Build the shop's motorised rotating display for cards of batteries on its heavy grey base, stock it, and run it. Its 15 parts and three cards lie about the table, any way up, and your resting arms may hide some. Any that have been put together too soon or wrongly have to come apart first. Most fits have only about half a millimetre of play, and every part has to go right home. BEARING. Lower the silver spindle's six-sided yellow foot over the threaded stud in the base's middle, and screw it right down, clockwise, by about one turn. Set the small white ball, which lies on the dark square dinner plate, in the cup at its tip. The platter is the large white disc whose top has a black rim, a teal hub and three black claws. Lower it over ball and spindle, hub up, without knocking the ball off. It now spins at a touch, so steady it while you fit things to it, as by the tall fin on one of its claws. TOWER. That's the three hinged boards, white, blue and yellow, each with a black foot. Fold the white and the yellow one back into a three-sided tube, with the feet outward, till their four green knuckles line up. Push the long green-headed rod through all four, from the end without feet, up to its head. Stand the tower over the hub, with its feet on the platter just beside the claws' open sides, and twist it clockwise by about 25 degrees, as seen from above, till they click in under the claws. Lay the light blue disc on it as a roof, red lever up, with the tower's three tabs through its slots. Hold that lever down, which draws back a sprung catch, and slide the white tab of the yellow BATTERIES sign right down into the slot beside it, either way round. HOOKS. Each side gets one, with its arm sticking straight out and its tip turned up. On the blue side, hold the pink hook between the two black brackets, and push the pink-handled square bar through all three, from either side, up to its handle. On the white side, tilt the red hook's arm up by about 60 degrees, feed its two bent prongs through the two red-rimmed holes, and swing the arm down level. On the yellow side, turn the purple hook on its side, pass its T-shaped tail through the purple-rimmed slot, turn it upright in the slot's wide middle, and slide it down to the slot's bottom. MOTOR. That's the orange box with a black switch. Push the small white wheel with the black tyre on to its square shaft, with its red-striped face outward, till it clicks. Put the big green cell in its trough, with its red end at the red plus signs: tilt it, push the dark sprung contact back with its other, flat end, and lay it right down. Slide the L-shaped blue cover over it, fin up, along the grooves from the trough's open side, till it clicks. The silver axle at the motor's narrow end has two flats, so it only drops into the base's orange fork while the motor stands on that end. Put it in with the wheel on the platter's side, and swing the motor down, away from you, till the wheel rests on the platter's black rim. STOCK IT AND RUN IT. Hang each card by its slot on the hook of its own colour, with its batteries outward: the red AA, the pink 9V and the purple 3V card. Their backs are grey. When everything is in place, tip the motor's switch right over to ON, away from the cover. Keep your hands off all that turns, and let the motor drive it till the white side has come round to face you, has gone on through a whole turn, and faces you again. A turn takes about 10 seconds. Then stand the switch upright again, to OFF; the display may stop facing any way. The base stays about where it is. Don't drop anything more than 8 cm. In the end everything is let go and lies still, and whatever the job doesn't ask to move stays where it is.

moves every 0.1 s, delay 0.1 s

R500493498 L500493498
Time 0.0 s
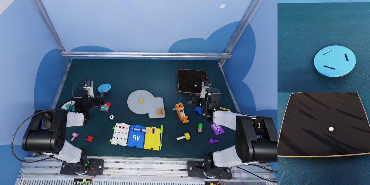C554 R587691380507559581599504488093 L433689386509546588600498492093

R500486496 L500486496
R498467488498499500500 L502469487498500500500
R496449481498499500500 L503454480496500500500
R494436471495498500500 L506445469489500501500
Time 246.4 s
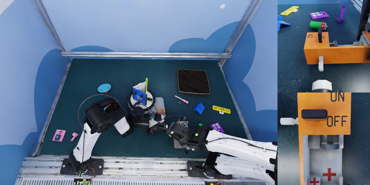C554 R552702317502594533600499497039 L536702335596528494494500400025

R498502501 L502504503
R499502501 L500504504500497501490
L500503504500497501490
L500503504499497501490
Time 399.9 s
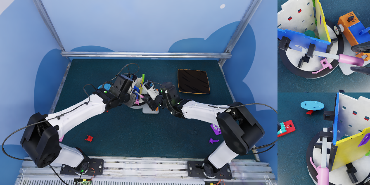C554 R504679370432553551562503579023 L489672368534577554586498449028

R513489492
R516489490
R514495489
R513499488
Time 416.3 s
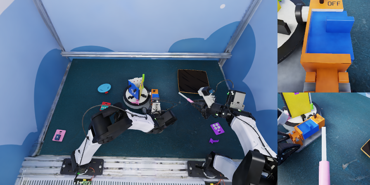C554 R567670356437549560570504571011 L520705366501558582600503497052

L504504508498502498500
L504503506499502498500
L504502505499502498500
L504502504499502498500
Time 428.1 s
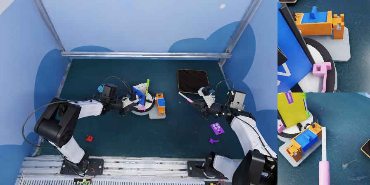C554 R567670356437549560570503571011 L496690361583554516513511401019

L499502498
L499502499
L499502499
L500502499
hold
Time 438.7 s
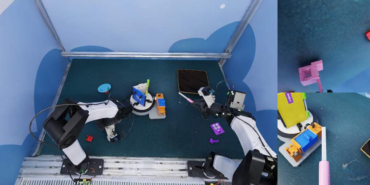C554 R567670356437549560570503571011 L444703340441578520428461442004

L489504493495502507500
L488503492494502508500
L487503491494502508500
L487503491494502508500
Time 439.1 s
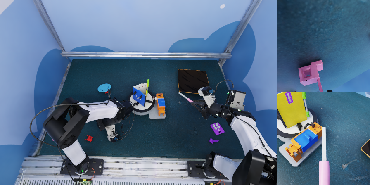C554 R567670356437549560570503571011 L444704341441578521428462442004

L489503490494501507500
L491503490494500505500
L494503491494500503500
L496502491495499501500
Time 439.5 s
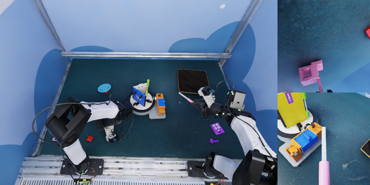C554 R567670356437549560570503571011 L442704341437575522429457444004

L498502493496499500500
L500502495497499499500
L501502497
L502502498
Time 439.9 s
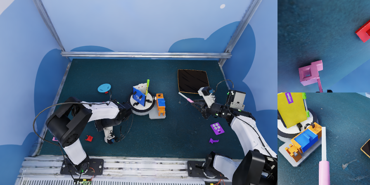C554 R567670356437549560570503571011 L440704340435573520430454445004

L503502498
L503502498
L502502498
L502502499
L502502499
L503502499
L503502499
L502502499
L502502499
L502501499500499498514
L502501499500500499505
L500499502501500500511
L497493510505502504506
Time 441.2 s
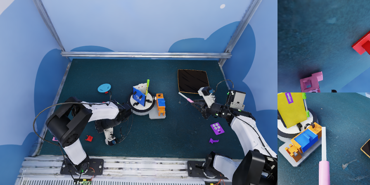C554 R567670356437549560570503571011 L441706336438577514430453446013

L496492512506503505508
L496492512506503505500
L497490512506503505500
L497489512506503505500
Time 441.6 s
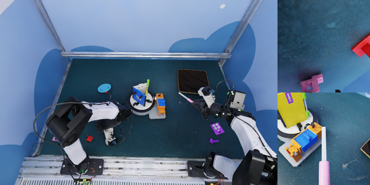C554 R567670356437549560570503571011 L441706336439578513430453447020

L500485511506503505500
L502481511506502505500
L505474511507502505500
L507469510507502505500
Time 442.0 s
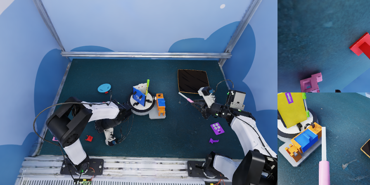C554 R567670356437549560570503571011 L442705336438578513429452448021

L506465509509497505500
L504462508510492504500
L499463509514481503500
L495465509516472503500
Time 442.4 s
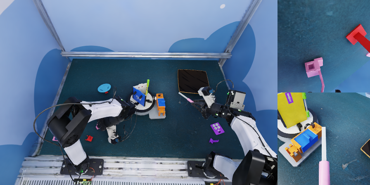C554 R567670356437549560570503571011 L446699336438578511432454443021

L491470509518464503500
L489475508519459503500
L489482507519456504505
L490486507520455504505
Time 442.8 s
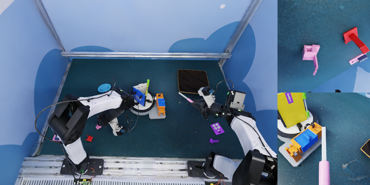C554 R567670356437549560570503571011 L446693338439579497456463418022

L491490508520454504500
L492492508521453503500
L493496509521454503500
L494499510520454503500
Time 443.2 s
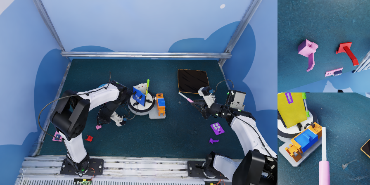C554 R567670356437549560570503571011 L445692338446581480498475403025

L494504510519457504500
L495508512519460504500
L496509514518466504500
L496511515517471504500
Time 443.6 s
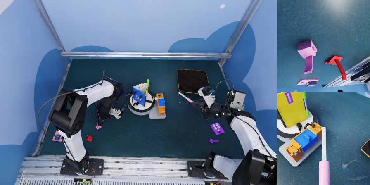C554 R567670356437549560570503571011 L444694338458585468540485409025

L495509513514479505500
L494507513512485505500
L494504513510491506500
L493501513509495506500
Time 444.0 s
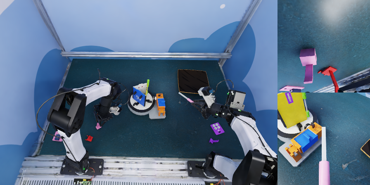C554 R567670356437549560570503571011 L444697338466587465558490419025

L492500513508498506500
L491499512507499506500
L491499512507500506500
L492499511506500506500
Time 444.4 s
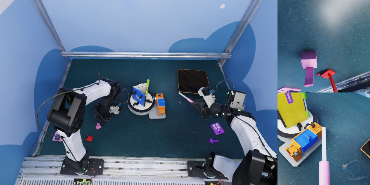C554 R567670356437549560570503571011 L445698339467588466561492421025

L493498509505501505500
L494498507504501504500
L496498505502501503500
L498498504
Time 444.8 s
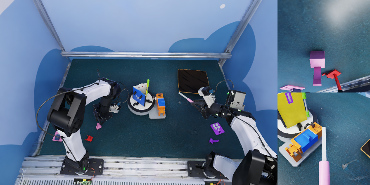C554 R567670356437549560570503571011 L443698341464588469562498421025

L499498502
L500499501
L501499500
hold
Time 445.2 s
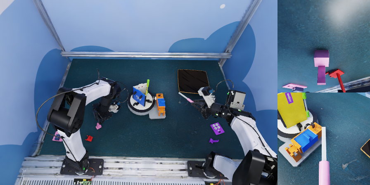C554 R567670356437549560570503571011 L443697342463588470562499421025

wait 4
L499503498
L498506497
L496512495499501499500
L494516494
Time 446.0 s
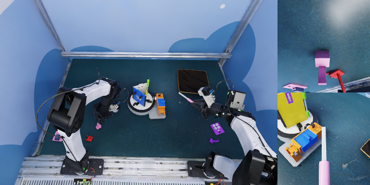C554 R567670356437549560570503571011 L443698342463588470562499421025

L494517494
L496514498
L498512499
L497512499
